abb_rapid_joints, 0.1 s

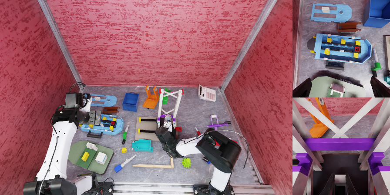R joints 49 105 39 29 46 29, 351 -83 70, 91 -5 -41, -5 -100 1, 16. L joints 8 69 69 -58 4 6, 298 334 229, 53 0 -85, 1 -100 0, 97. Camera -122 37 898, 65 1 -76, 2 -100 1
T_ROB_R: MoveAbsJ [49.3,105.2,39.2,28.8,46.0,28.8], vmax, fine, tool0;
T_ROB_R: g_MoveTo 15.9;
T_ROB_L: MoveAbsJ [7.7,69.3,68.5,-57.5,4.0,6.4], vmax, fine, tool0;
T_ROB_L: g_MoveTo 97.0;

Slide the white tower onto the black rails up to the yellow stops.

T_ROB_R: MoveAbsJ [50.8,106.7,41.7,28.0,46.0,28.2], vmax, fine, tool0;
T_ROB_R: g_MoveTo 0.0;
